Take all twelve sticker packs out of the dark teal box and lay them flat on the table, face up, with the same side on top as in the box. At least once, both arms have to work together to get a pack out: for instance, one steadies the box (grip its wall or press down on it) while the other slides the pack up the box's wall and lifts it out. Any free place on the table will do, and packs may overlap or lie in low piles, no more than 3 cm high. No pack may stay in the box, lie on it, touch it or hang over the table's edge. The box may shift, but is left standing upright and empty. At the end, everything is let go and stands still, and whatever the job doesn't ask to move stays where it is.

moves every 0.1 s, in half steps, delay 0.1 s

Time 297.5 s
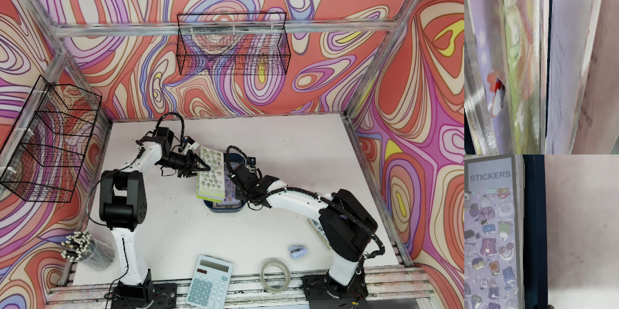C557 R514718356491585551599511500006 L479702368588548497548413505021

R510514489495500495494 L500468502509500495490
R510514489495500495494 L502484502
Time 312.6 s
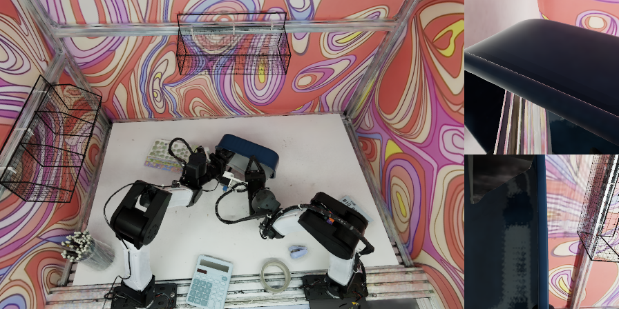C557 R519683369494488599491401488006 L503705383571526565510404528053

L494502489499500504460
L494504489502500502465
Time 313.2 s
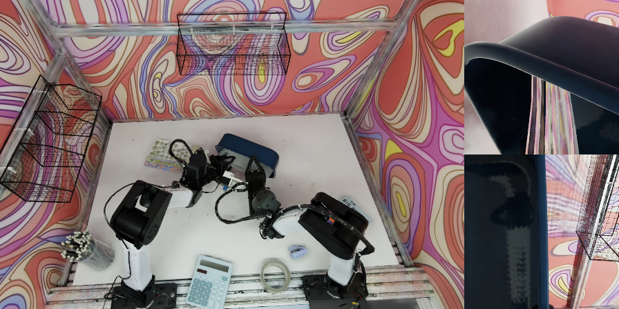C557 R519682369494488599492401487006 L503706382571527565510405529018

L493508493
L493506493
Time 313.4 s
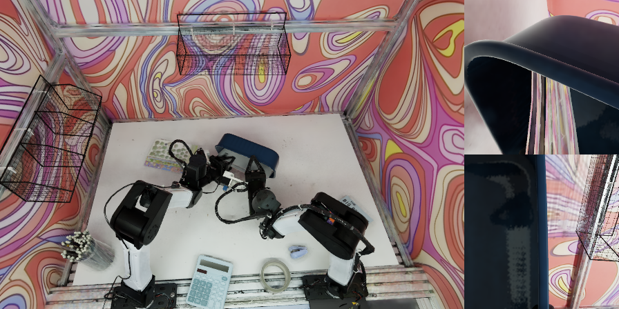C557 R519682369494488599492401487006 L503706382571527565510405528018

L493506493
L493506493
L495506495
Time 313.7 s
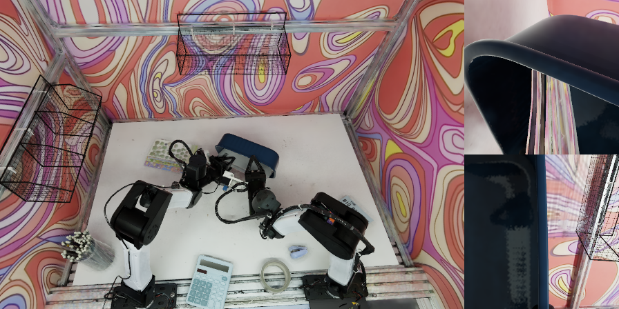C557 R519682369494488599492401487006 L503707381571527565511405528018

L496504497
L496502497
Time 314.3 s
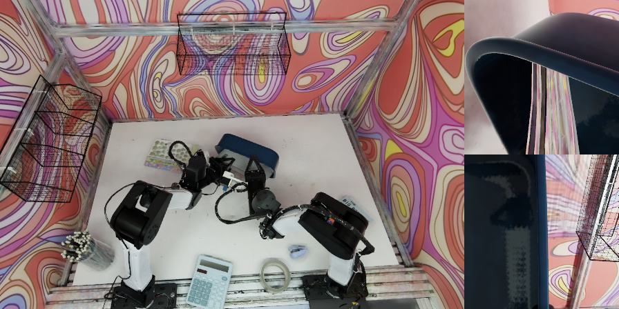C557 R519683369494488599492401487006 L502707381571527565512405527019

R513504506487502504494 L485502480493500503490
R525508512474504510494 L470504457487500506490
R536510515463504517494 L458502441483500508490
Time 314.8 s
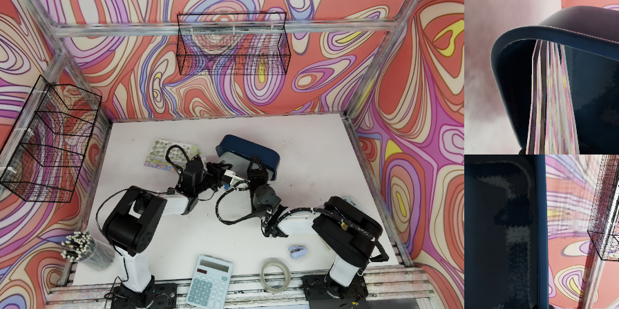C557 R522681369494499600499400499006 L499707371572533561515407533019

R542534528448508521494 L435506448478496511490
R544538531447508519494 L424506455487486518490
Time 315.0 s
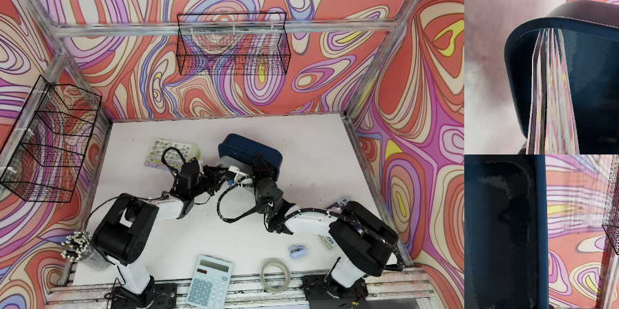C557 R524681371495510599506401510006 L495706367572536559516408536019

R548540531445508518494 L417504458498476526490
R544542529445506520494 L415492461509470534490
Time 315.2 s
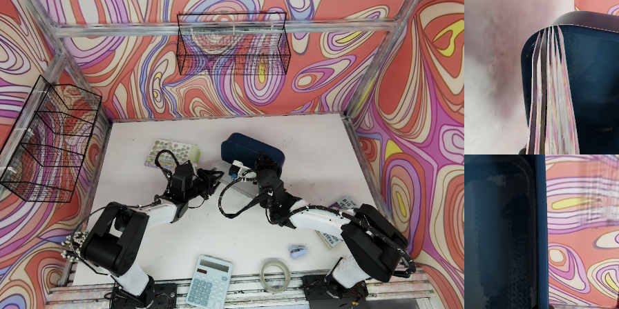C557 R529682374498520598512403520006 L488708363566542562519410540019

R535544523442502522494 L416474468519470537490
R519538511455498516494 L439472487516478527490
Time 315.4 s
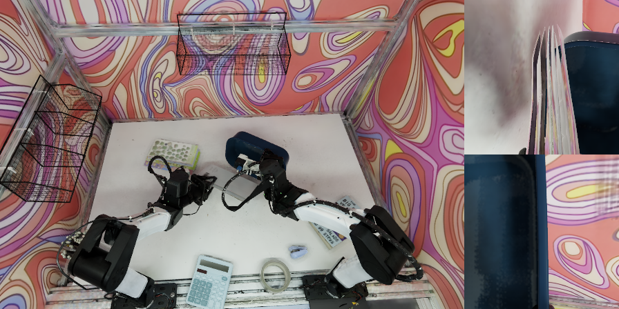C557 R533684377498531595518407531006 L482706359558545568524411539019

R517536507455498518494 L439472489518476529490
R517532509452498521494 L434476484517474533490
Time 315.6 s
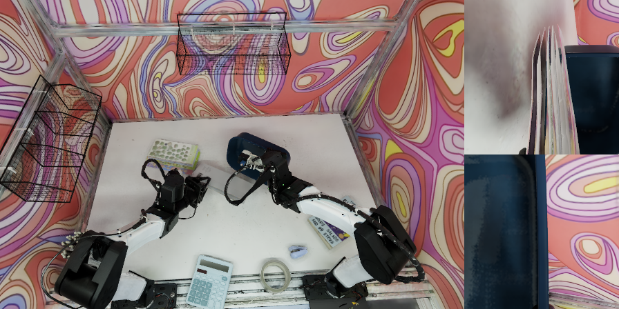C557 R534686378498540591521411540006 L478703358552545573527411535019

R513520508463498519494 L444482484512478528490
R514520512461500521494 L440466483516476529490
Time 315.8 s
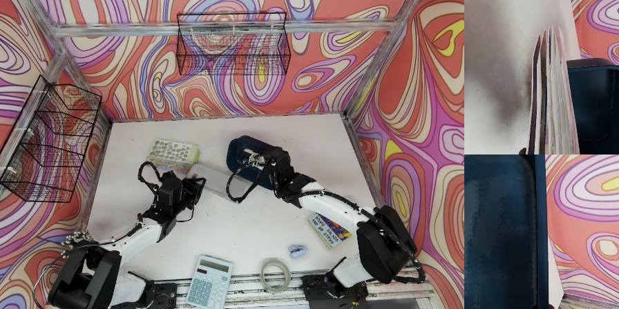C557 R536686380495548588526416547006 L473702356543546578532412534019

R513536510454498522494 L438460483517474533490
R507536505459498516494 L450472483514480526490
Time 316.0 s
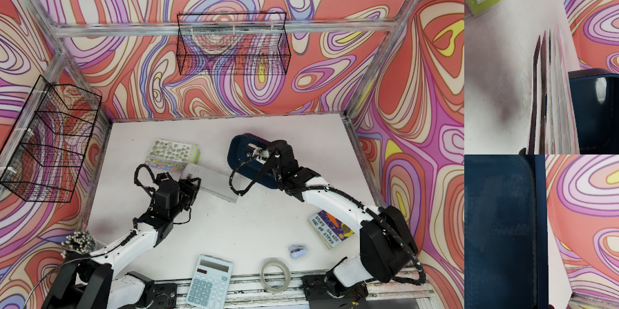C557 R537686381492554584530421553006 L469699354536545582536412532019

R509544507457500518494 L444464482516478529490
R508556503451498519494 L438462481516474533490
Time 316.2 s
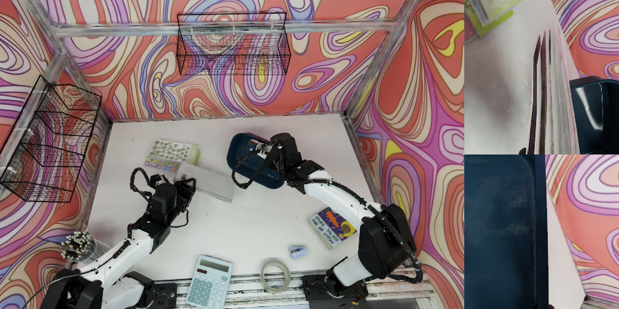C557 R539686382491559581535426558006 L465696353530543585539413530019

R502550502457498516494 L450470483512478528490
R506552503457498518494 L446456482514476530490
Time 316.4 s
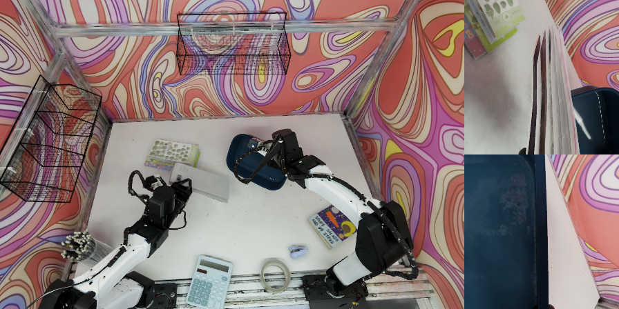C557 R540689384488565575538433564006 L461693351522541589543414528019

R504554499453498519494 L440456481514474532490
R500548498459496518494 L450462485512478528490
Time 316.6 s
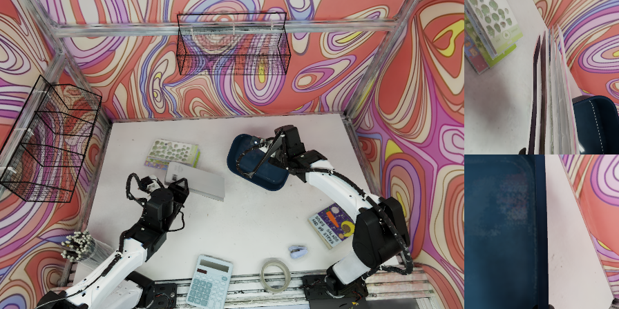C557 R540691384485570570540440569006 L458691350515540591548417528019

R504554499455498520494 L444450484516474529490
R503560492450498523494 L438448481516472533490
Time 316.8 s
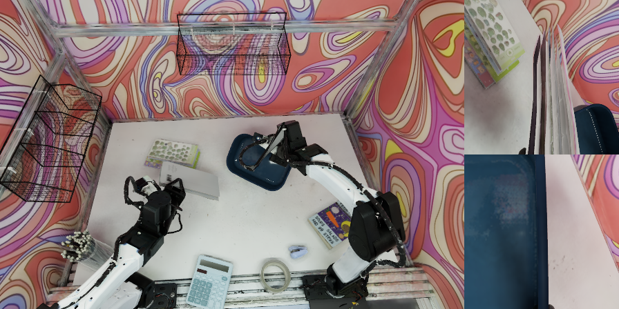C557 R541693386483574565543447573006 L454687349508536593551419527019

R497554492457496520494 L450454483512476528490
R497562490454498522494 L465466491509498564490
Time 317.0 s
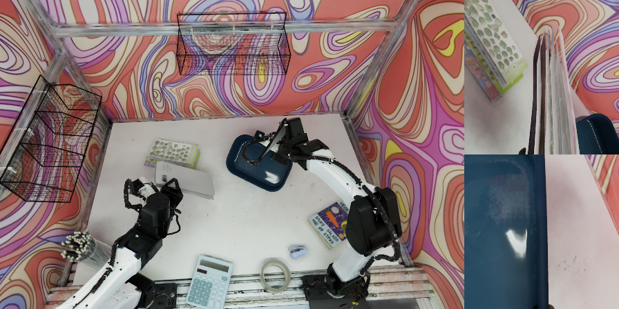C557 R542696387479579558546455577006 L450684347500533594555421527019

R496568485448496525494 L482482497502518601490
R495576489443496528494 L490486501497534633490
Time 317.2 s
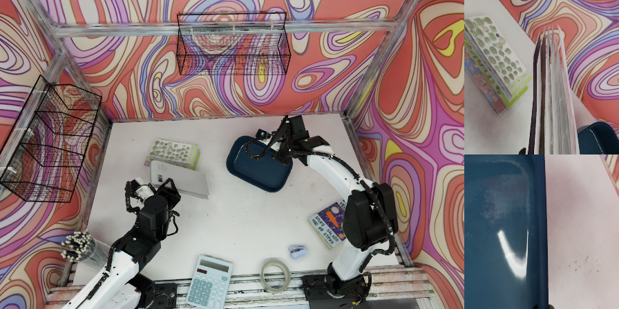C557 R542699388475582552547463580006 L449683346497532595569433525019

R498584488439498530494 L494486501495542649490
R496586475437496531494 L496484501494546655490
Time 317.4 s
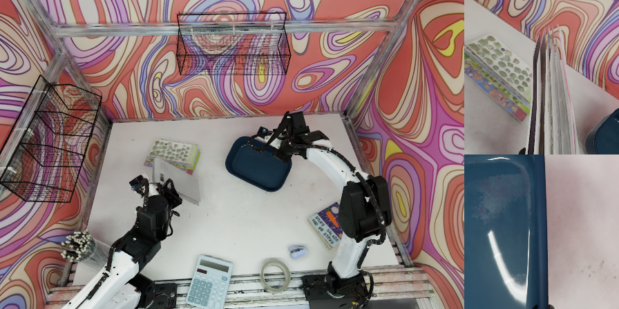C557 R543704390471585544549474583006 L448683346496533594590460518019

R490584468437496531494 L497482504495546659490
R489574466445496528494 L497480504495548661490
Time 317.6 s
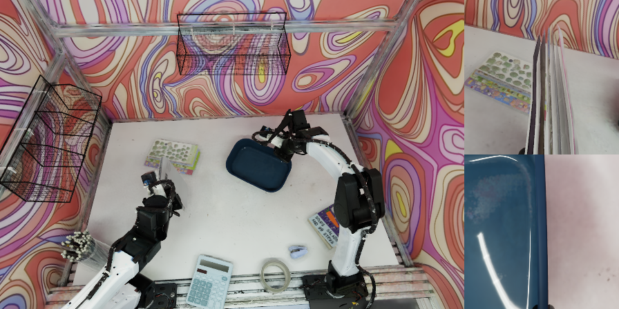C557 R543709391466588534550487585006 L448684346495534594600497506019

R489564464454496524494 L497478504497548661490
R489554462461496519494 L499478504497550661490
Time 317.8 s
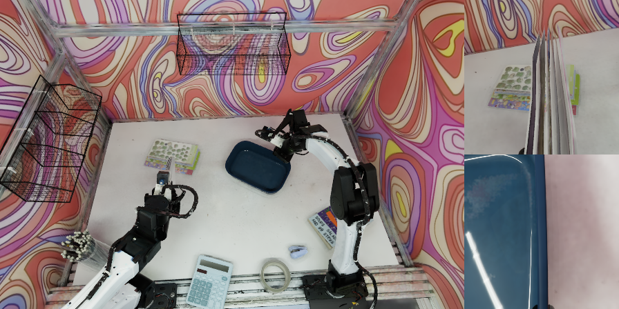C557 R543713391461588527551496586006 L448684346495534594594535493019

R491550462466496513494 L499478504497550661490
R493542465470498510514 L499508506497540631490
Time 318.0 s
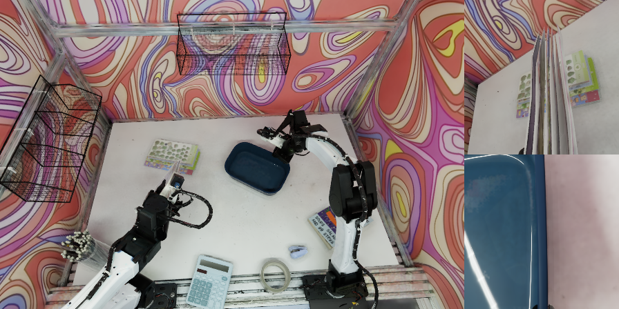C557 R542715390458587524550500586006 L448684346495533594572567480019

R497536465473498506506 L501538508498530599490
R501532468475498504500 L501542508501520565490
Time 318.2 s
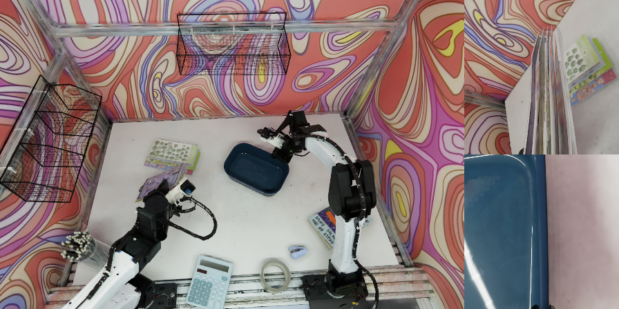C557 R542715390457587523550502587015 L448687346494534594548584473019

R501532468475498504525 L501550508501516551490
R501532468475498504528 L502540512508516544490
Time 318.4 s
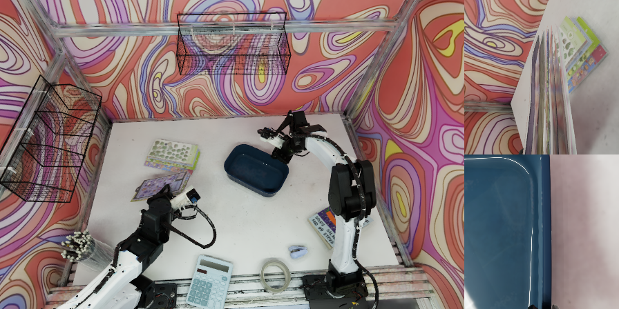C557 R542715390456587523550502587025 L448695345494538592533588466019

R501532468477498503514 L506524515512512532490
R507522469480500501500 L508532515510514532490
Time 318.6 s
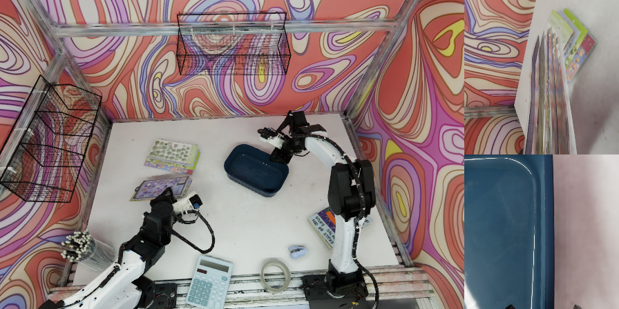C557 R541717389455587520550506587039 L448702345493539592521591463019

R510506473484500502500 L509528520514514532490
R509496481490500501500 L507520519514512526490
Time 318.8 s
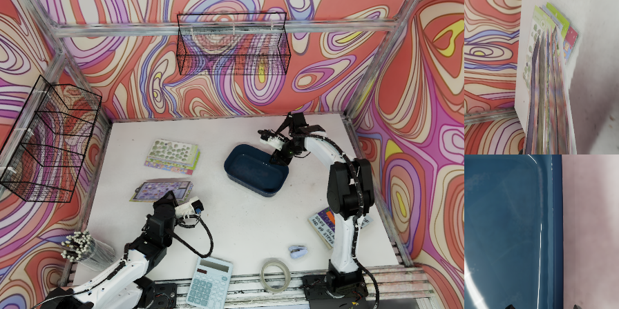C557 R542718387455588517550509586039 L448707345493539592511592462019

R521468483494500501500 L508524517512512528490
R531444480 L509516522516514527490
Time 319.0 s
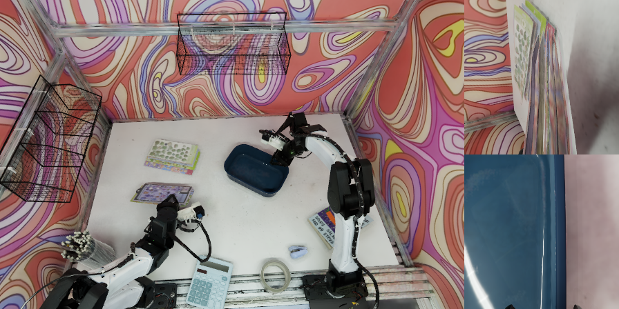C557 R543718387455588516550511586039 L448713344492541591501591459019

R533432479 L511514524517512525490
R538414475 L509520523516510514490
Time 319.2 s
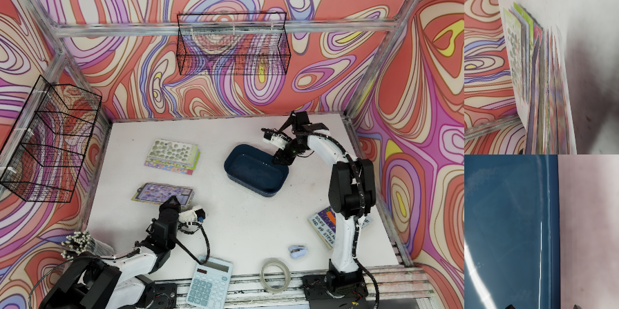C557 R546715387455588515552512585039 L448719345492542590491590457019

R537398471 L512516528522506503490
R533400470 L514508528523504497490
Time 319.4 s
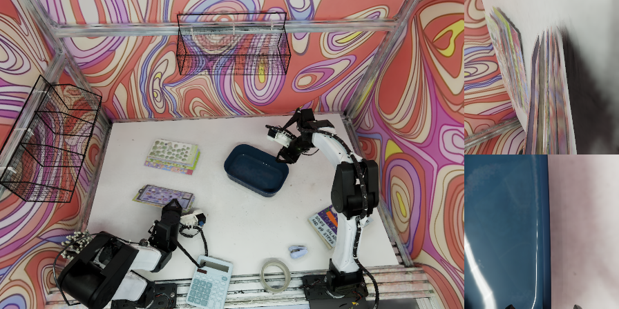C557 R549710387455588515552512585039 L448723345492541591487590458019

R520424473 L511498524521502495490
R510456471498494500500 L506496513512502498490
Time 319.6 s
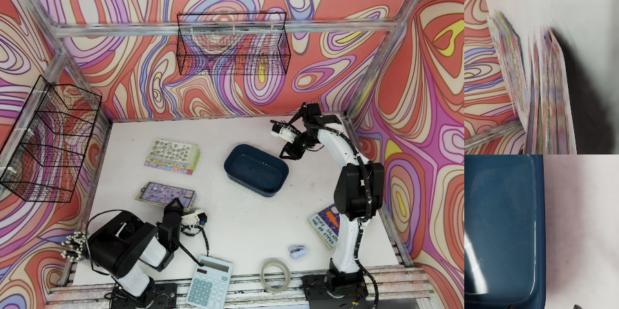C557 R551703387455588517552510585039 L449725347492537593488592462019

R502476472496494499500 L506496511508502497531
R499480478 L506498513504502499531
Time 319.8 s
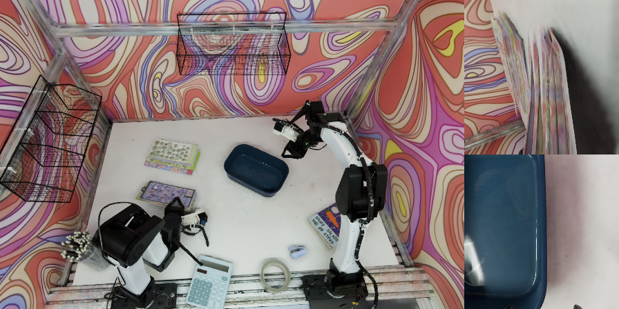C557 R552703385455588515551512585039 L449725348493535593488592464024

R498480484 L505506509498502500526
R498478486 L501512504492500503500
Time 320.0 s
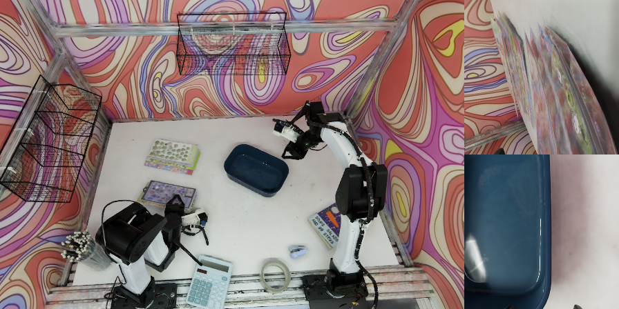C557 R552703385455588514551513585039 L449725348493536593487592464049

R497480490 L499520496483500506500
R499480494 L495526489475500508500
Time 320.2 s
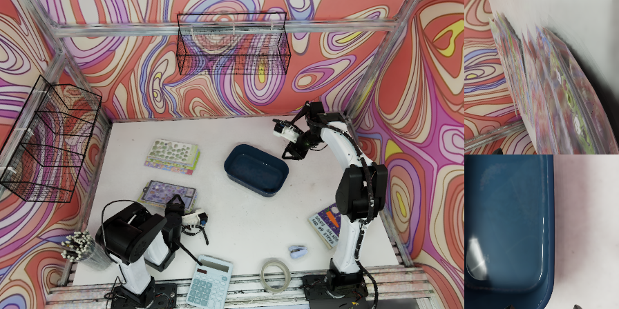C557 R552702384455588513550513585039 L449725348492537593487592462050

R499486496 L491528478466500511500
R498492500 L488528470462500513500
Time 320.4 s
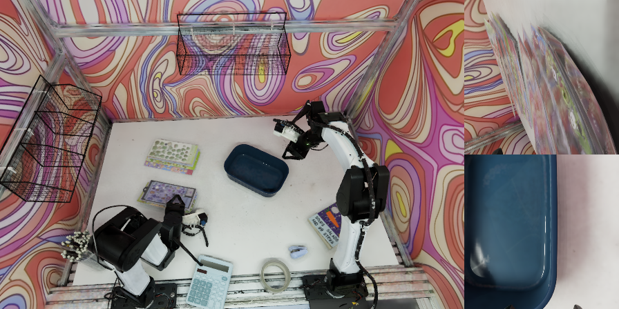C557 R552701383455588514550512586039 L448726347492541591485589458050

R500500500 L485526463460500512500
L484526457458498510500
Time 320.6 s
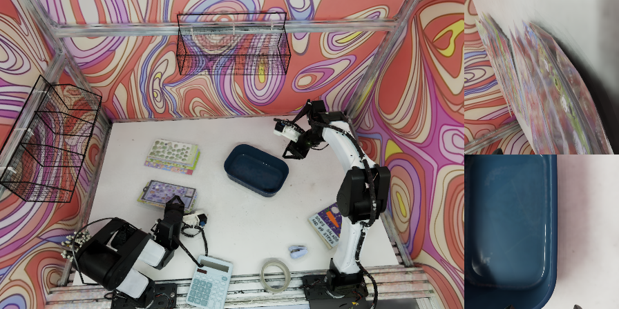C557 R552700383455588514550512586039 L448725345491546588482586453050

L483528451458498510500
L480526445458498510500
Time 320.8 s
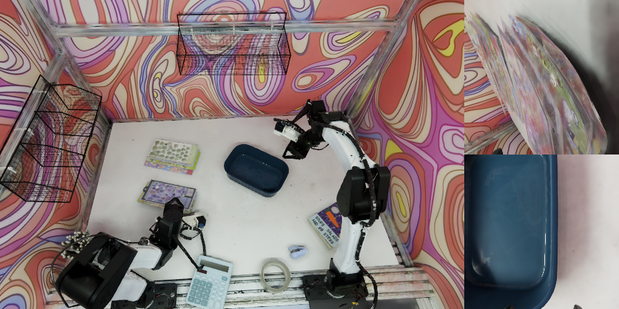C557 R552700383455588514550512586039 L447725342489552585480582447050

L477526436458498510505
L476524428458496510505
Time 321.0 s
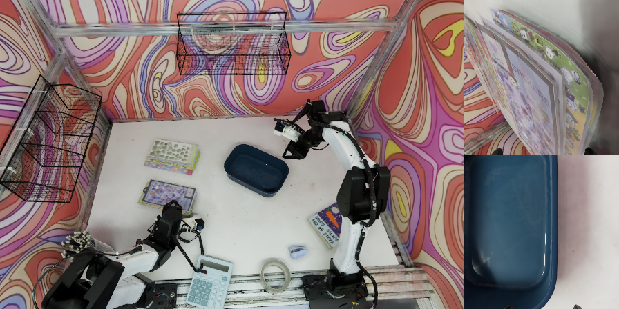C557 R552700383455588514550512586039 L445725339488558581478578441052

L475518422458496510500
L473512419458496510500
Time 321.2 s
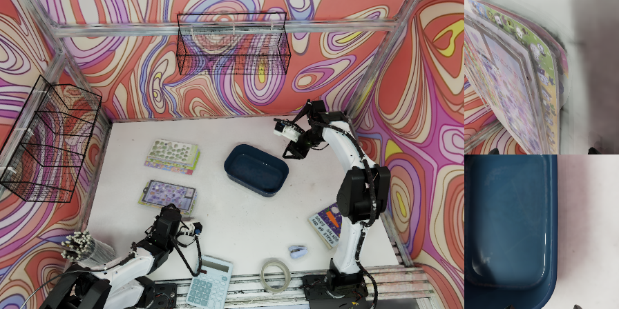C557 R552700383455588514550512586039 L443725334486563576477573435054

L479510434464498509500
L486498454473498506500
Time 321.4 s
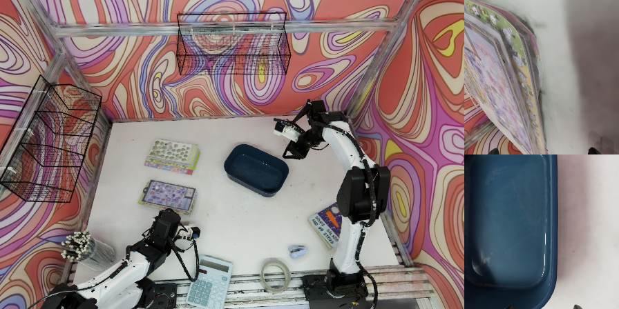C557 R552700383455588514550512586039 L442724330485568572476568431054

L494488471479498503500
L502474484486498500500
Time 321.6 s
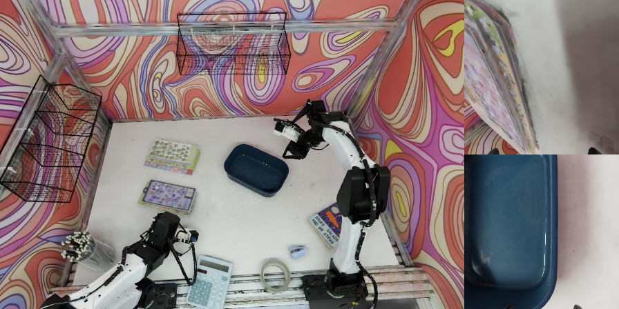C557 R552700383455588514550512586039 L441725327483571568475564427054

L505470491492500497500
L505474491492500497500
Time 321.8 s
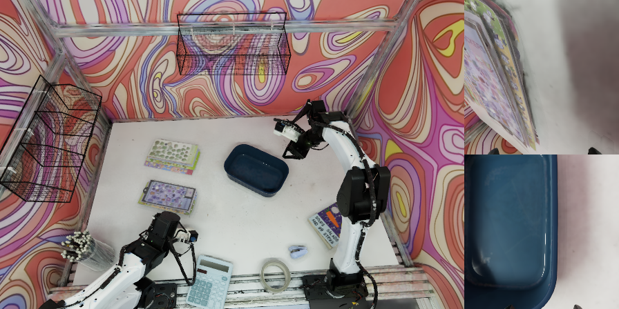C557 R552700383455588514550512586039 L441722327483571568475563427054

L503480490492500497500
L505480493492500497500
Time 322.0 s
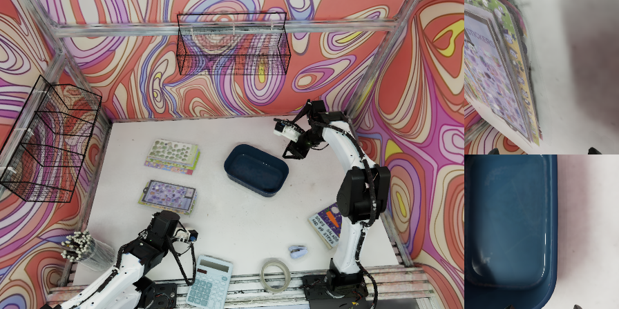C557 R552700383455588514550512586039 L441720326483572567475563426054

L507478497494498497500
L507476497
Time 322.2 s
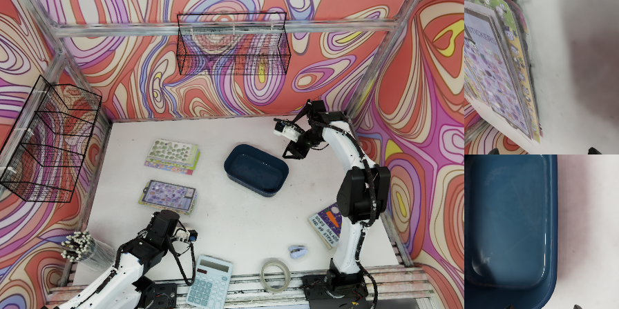C557 R552700383455588514550512586039 L441719326483573567474562426054

L507480497
L507486497
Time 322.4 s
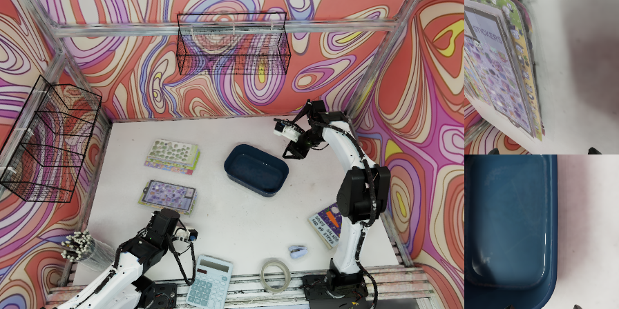C557 R552700383455588514550512586039 L441718326483573566475562426054

L505490497
L504490499
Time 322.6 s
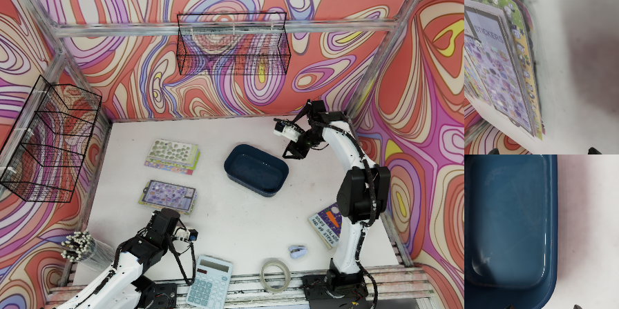C557 R552700383455588514550512586039 L441718326483573566474561425054

L506488501
L506488501
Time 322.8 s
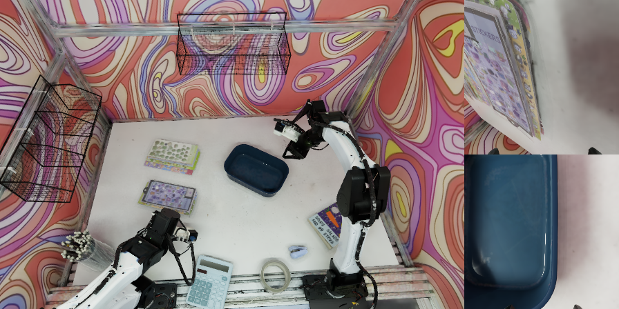C557 R552700383455588514550512586039 L441718326483574565475561425054

L506490501
L502496498
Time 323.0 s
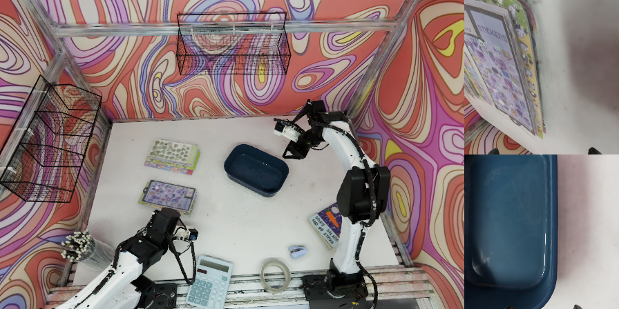C557 R552700383455588514550512586039 L442717326483573566476562425054

hold
hold
